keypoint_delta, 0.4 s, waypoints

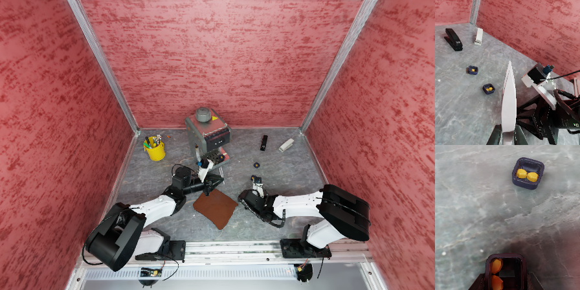R 183 843 371, 1 74 67, 100 -1 -1, 30. L 19 696 388, 90 20 38, 43 -35 -83, 8. Camera 870, 1 77 64, 100 -1 0

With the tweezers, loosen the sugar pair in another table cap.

R506515499519494508497494504 L499500499497501508505495493
